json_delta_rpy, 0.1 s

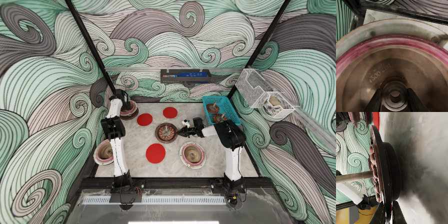R 357 -24 40, 2 95 -32, -2 -32 -95, 8. L 586 441 93, 45 10 -89, 22 -97 0, 37. Camera -55 60 795, 65 0 -76, 0 -100 0

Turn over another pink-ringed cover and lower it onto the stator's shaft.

{"right": {"position": {"x": 2.8, "y": 4.3, "z": -0.2}, "grip": 0.00}, "left": {"position": {"x": 0.1, "y": -0.1, "z": 0.4}, "grip": 0.00}}
